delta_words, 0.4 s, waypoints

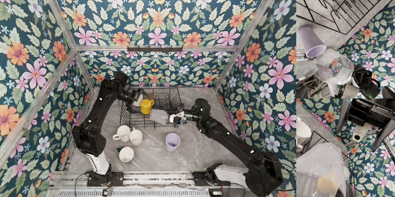R 106 611 408, -93 17 31, 5 -81 59, 4. L -21 596 444, 80 60 0, 42 -56 71, 95. Camera 899, 0 77 63, 100 0 0

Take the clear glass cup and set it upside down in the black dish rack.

R left 5 up 32 near 4 tipaway 8 ccw 3 tipleft 3 close 4 L right 13 up 20 near 35 tipnear 26 ccw 4 tipright 9 close 1
